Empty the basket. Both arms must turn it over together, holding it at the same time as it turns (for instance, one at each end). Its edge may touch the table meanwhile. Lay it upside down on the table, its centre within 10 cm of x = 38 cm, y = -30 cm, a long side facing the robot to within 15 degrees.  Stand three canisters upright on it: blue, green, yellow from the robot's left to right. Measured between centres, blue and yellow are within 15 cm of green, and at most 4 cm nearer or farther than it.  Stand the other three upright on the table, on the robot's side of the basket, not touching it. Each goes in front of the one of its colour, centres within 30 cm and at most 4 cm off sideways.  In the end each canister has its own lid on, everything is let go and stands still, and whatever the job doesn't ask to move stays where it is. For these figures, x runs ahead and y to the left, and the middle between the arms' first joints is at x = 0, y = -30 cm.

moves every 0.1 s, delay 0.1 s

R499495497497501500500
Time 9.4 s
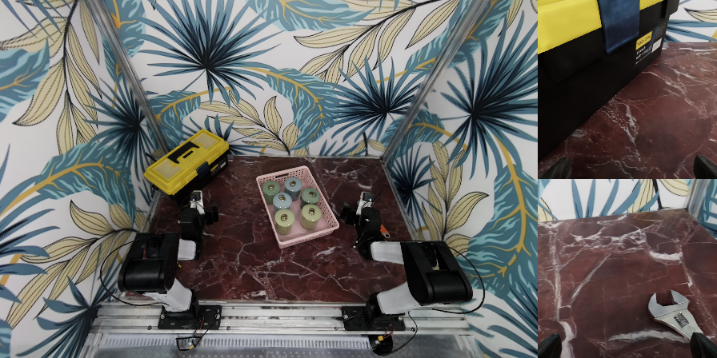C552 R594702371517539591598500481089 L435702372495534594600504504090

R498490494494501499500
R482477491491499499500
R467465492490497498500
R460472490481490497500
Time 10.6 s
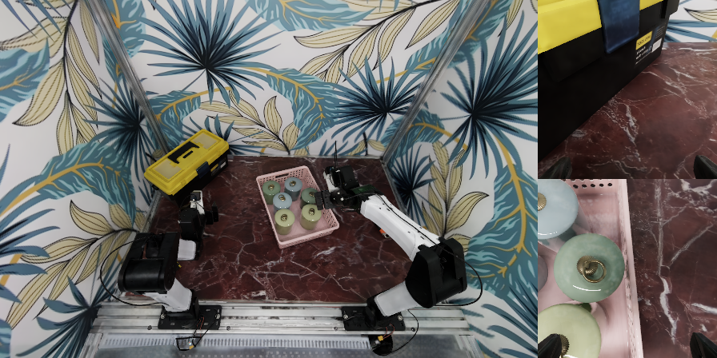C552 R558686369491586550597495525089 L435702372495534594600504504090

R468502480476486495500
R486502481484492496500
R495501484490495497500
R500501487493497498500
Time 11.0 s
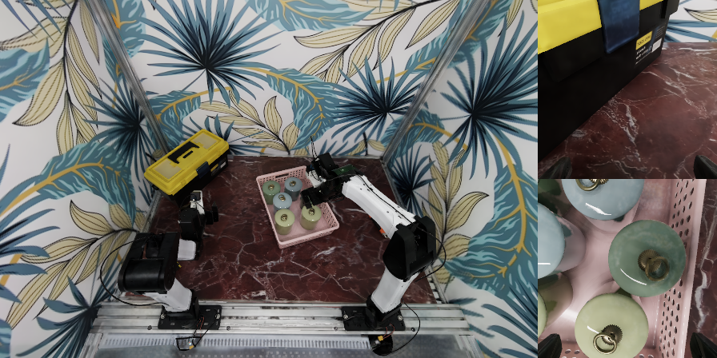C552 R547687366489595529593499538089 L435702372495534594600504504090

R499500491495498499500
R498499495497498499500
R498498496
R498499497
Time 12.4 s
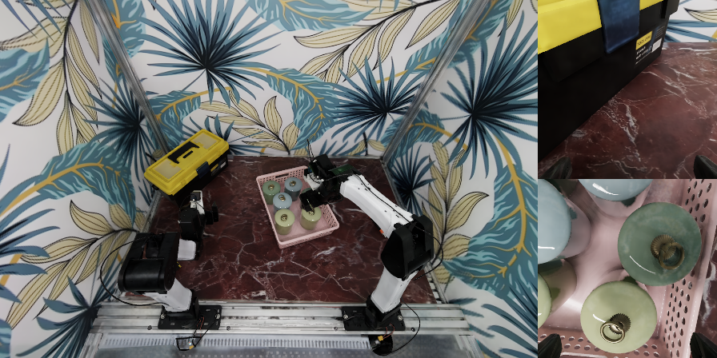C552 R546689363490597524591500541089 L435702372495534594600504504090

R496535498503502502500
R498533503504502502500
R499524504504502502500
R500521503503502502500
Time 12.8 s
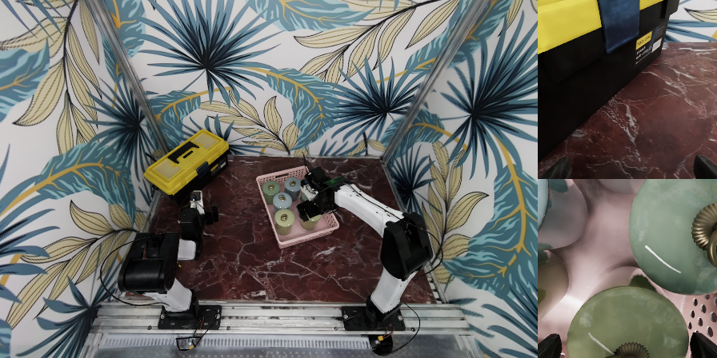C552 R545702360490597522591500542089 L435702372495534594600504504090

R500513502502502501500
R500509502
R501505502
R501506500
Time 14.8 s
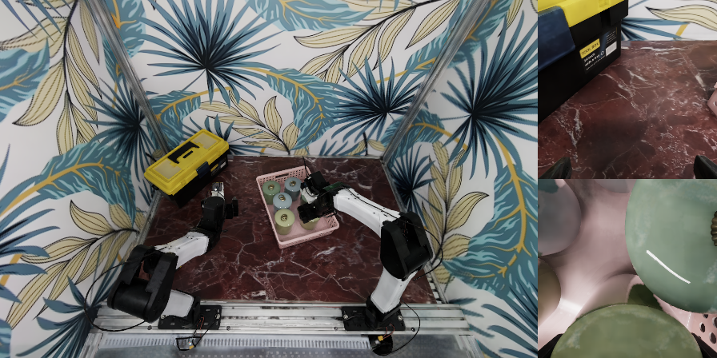C552 R545706360490597523592500540080 L458693373499546589600501500090

R505428487 L556503488466489498500
R507408493503499502490 L562508486464489500500
R529409488505501503490 L560510484462489500500
R550418479506502503490 L555508482462489501500
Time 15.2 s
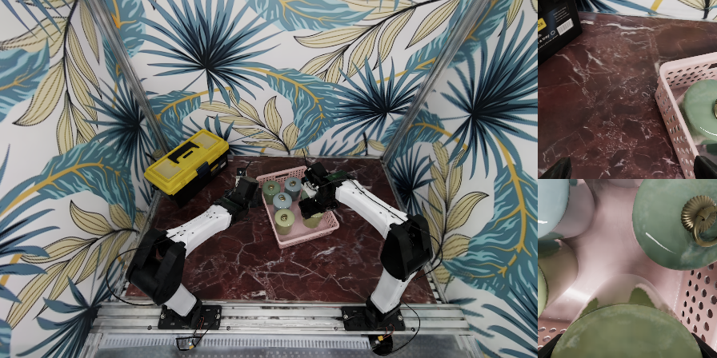C552 R545691358491598519591500540080 L483687376500568573600496503090

R573447468504505502490 L545506482464489501500
R582469464504505501490 L539506482465491501500
R580493464504505501490 L537509483473493504500
R575505466504503501490 L538512485480495506500
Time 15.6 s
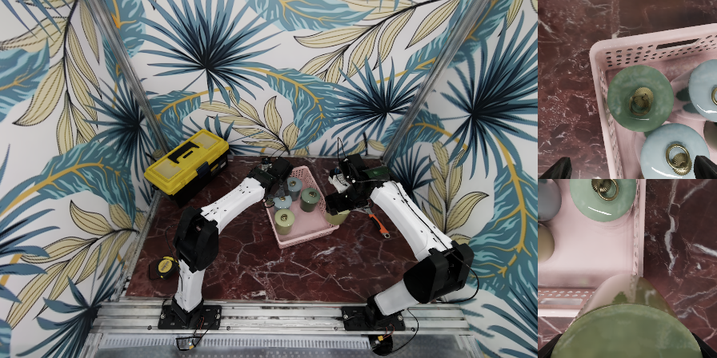C552 R568677350492597523595500531080 L505684378500585553599493510090

R564520475506502501490 L527517484485497508500
R556530484509500501490 L517518485488498508500
R535538494510497501490 L500514488491498507500
R521539503511496501490 L492508493494497505500
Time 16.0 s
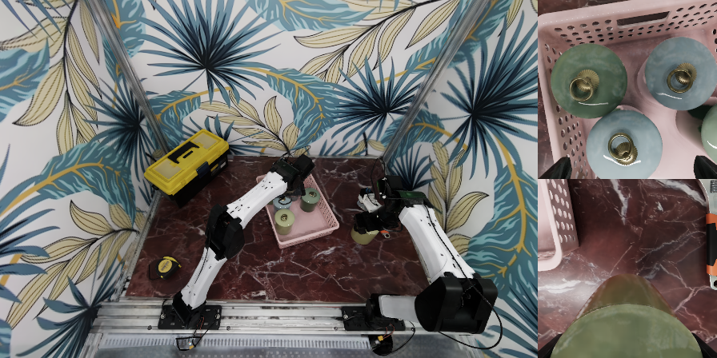C552 R592689336495598519598501520080 L519688376498590543599497511090

R507530512512495501490 L490504495496498504500
R501521516512496501490 L492502497497498503500
R500510518512497501490 L493502498498498502500
R500506516510498501490 L494502499498498502500
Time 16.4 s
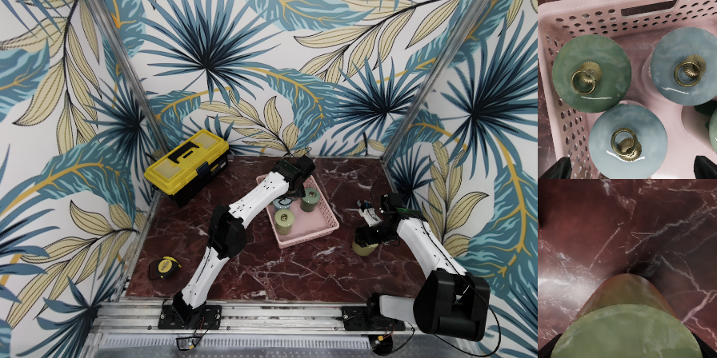C552 R595704333494598519598501522080 L518688375496591541599499512090

R500504513508498501490 L494503499498498502500
R500504509506498501490 L494503499498498502500
R500501508505498501490 L495503500
R500500505504499501490 L497503500
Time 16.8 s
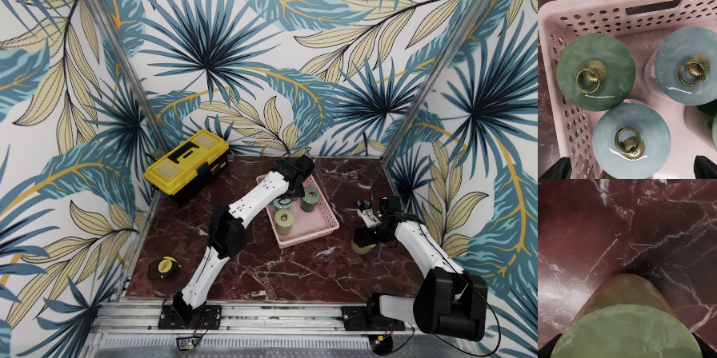C552 R595707335494597523597500523080 L517688375495592540599500513090

R500500500500500500490 L500500500500500500500
L500500500
hold
hold
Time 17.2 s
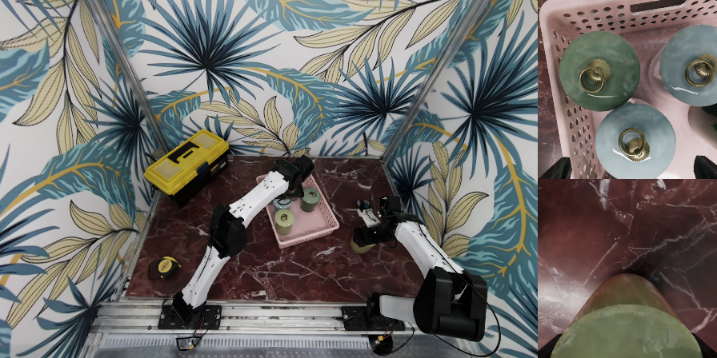C552 R595707336494597524597500523080 L516689375494592539599501514090

hold
hold
L501497500
L501495501
L501494501
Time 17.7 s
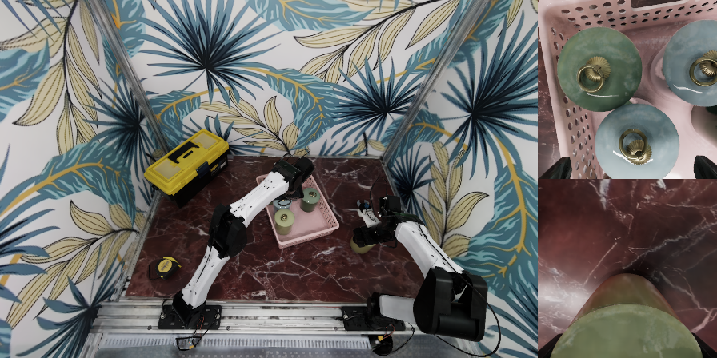C552 R595707336494597524597500523080 L516691375493592538599502514090

L500494500
L500493500
L500493500
L500495500
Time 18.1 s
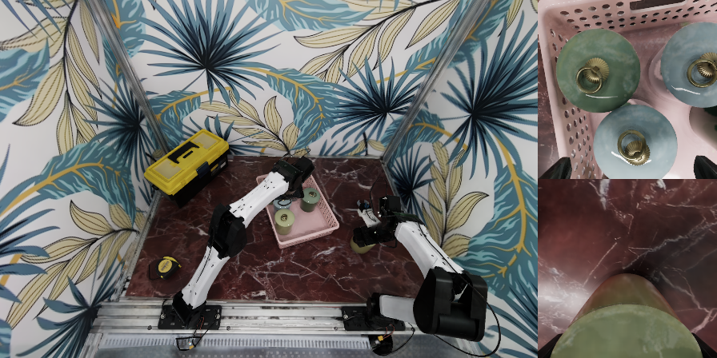C552 R595707336494597524597500523080 L516690375494592539599501514090

L500496500
L500497500
R500499500500500500514 L502502502501496500500
R500499499500500500511 L504507504501492499500
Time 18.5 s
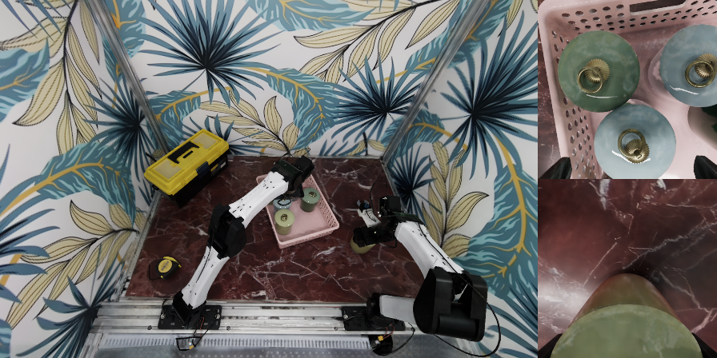C552 R595707336494597524597500523080 L516690375494592539599500514090

R500492497498500500510 L505518505502491499500
R499483495 L505534505501493501500
R500468497 L503548502499495503500
R500457500 L501548502499497503500
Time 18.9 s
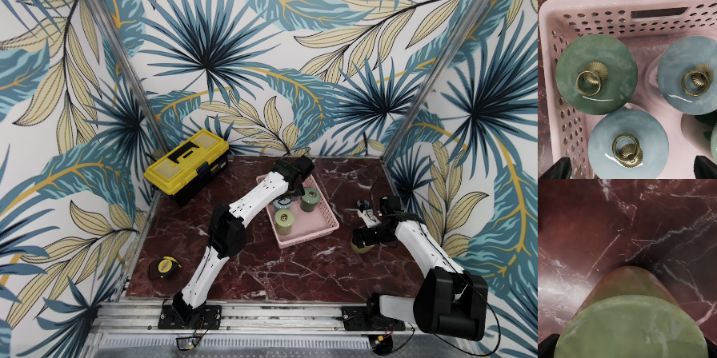C552 R595705334494598520597502523089 L517691376495591540598497520090

R501455504503500500500 L501537502500498503500
R501460504504500499500 L501527502
R500475501 L502516503
R500486498 L500513502
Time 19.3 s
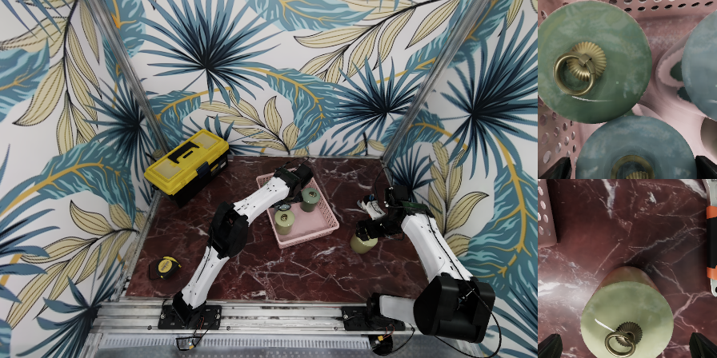C552 R595694336494597523597501523089 L517701375492592538598499521090

R500491498 L500507502
R501491501 L500506501
R501491502504500500500 L499506500
R501490503504500500500 L498506500500499503500
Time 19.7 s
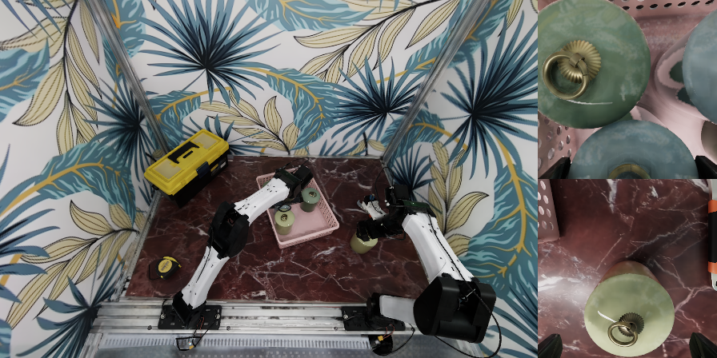C552 R595694335494598520597501523089 L517702376493592539598499521090

R501491504504500500500 L498506500
R501493503 L499506499
R500497502 L500506499
L500506499
